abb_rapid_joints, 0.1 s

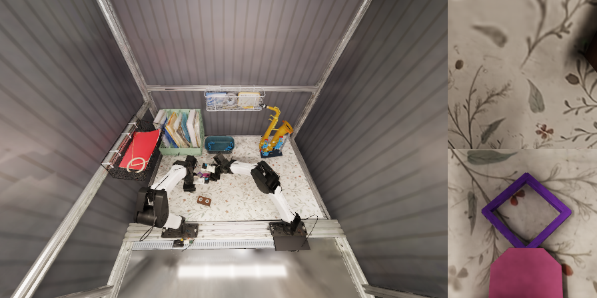R joints 45 137 97 -13 -27 -30, 346 162 22, 5 70 -71, 100 -8 0, 60. L joints -11 84 55 -61 -1 76, 232 257 84, 1 1 -100, -100 -5 -1, 59. Camera -125 54 897, 63 0 -77, -1 -100 -1
T_ROB_R: MoveAbsJ [45.5,136.6,97.4,-13.1,-26.8,-30.3], vmax, fine, tool0;
T_ROB_R: g_MoveTo 60.2;
T_ROB_L: MoveAbsJ [-10.8,83.6,55.2,-60.9,-1.2,76.4], vmax, fine, tool0;
T_ROB_L: g_MoveTo 59.0;

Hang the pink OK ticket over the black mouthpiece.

T_ROB_R: MoveAbsJ [45.5,136.8,97.7,-12.4,-26.4,-29.4], vmax, fine, tool0;
T_ROB_R: g_MoveTo 59.9;
T_ROB_L: g_MoveTo 60.3;
